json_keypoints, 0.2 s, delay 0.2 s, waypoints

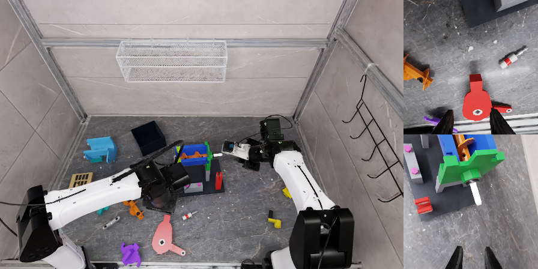R 357 -207 189, 43 48 -76, 90 -19 39, 24. L 187 56 139, 14 3 -99, -19 -98 -6, 40. Camera -115 -77 873, 65 1 -76, 1 -100 0
{"right": {"points": [305.2, -264.7, 280.7, 337.6, -202.5, 180.9, 376.8, -210.9, 198.0]}, "left": {"points": [170.4, 51.8, 257.9, 181.5, 26.4, 137.4, 193.0, 85.1, 141.0]}}

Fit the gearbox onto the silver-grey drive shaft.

{"right": {"points": [281.1, -292.7, 275.7, 317.3, -212.1, 191.5, 356.4, -226.4, 206.3]}, "left": {"points": [171.0, 32.0, 217.0, 171.6, 18.0, 94.2, 178.7, 76.2, 101.8]}}
